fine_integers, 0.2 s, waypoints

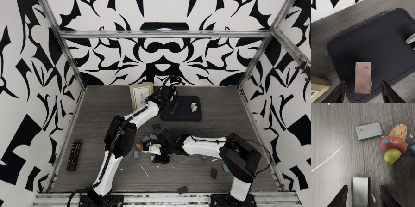R 213 58 28, 3 53 -85, 100 -6 0, 46. L 498 -30 101, 55 -32 -77, -49 -87 0, 54. Camera -112 65 900, 62 -1 -79, -1 -100 1
21339,5817,2764,-19691,-18480,-5655,4640,49769,-3028,10081,27082,-7148,9761,5449

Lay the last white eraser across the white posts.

20611,4595,531,-20162,-18219,-5642,4628,49801,-3027,10477,27055,-7139,9806,5550
